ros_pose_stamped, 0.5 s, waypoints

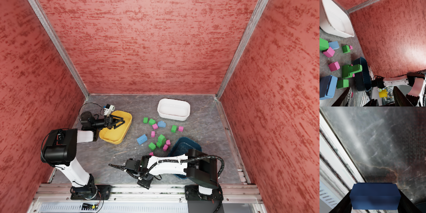R 65 -2 42, 0 2 -100, 92 -39 0, 63. L 347 162 199, 18 -98 -1, -31 -7 95, 61. Camera -114 -64 906, 63 0 -78, 0 -100 0
right_pose: {position: {x: 0.0652, y: -0.0022, z: 0.0420}, orientation: {x: -0.833, y: -0.552, z: -0.007, w: 0.007}}
right_gripper: {position: 0.0631}
left_pose: {position: {x: 0.3469, y: 0.1620, z: 0.1990}, orientation: {x: 0.708, y: -0.049, z: 0.177, w: 0.682}}
left_gripper: {position: 0.0611}

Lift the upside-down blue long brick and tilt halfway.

right_pose: {position: {x: 0.0939, y: -0.0079, z: 0.0974}, orientation: {x: -0.772, y: -0.603, z: -0.164, w: 0.115}}
right_gripper: {position: 0.0224}
left_pose: {position: {x: 0.3470, y: 0.1620, z: 0.1990}, orientation: {x: 0.708, y: -0.050, z: 0.177, w: 0.682}}
left_gripper: {position: 0.0615}
